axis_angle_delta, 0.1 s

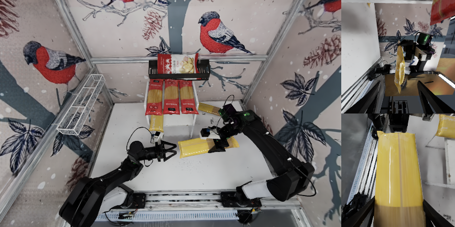R 214 -127 246, -8 57 -82, 99 13 -1, 79. L 190 47 239, 13 -99 3, 0 3 100, 71. Camera -118 58 900, 64 0 -77, -1 -100 -1

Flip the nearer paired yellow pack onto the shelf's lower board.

right position: 0.0 0.0 0.0; rotation: 0.14 0.63 0.76 0.2; gripper: 3.9
left position: 0.2 -0.8 -0.1; rotation: 0.37 0.55 0.75 0.4; gripper: 7.2
